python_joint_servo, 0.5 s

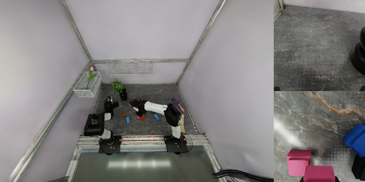R joints 54 116 86 -55 2 5, 241 19 55, 9 7 -99, 75 -67 2, 30. L joints 3 86 22 38 -5 -3, 383 338 93, 89 13 -44, 16 -99 3, 94. Camera -117 55 900, 63 0 -78, -1 -100 0
right.servo_j([0.944, 2.022, 1.506, -0.953, 0.030, 0.091])
right.gripper.move(0.030)
left.servo_j([0.051, 1.504, 0.390, 0.669, -0.088, -0.056])
left.gripper.move(0.094)

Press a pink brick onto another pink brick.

right.servo_j([0.985, 1.998, 1.481, -0.910, 0.030, 0.143])
right.gripper.move(0.017)
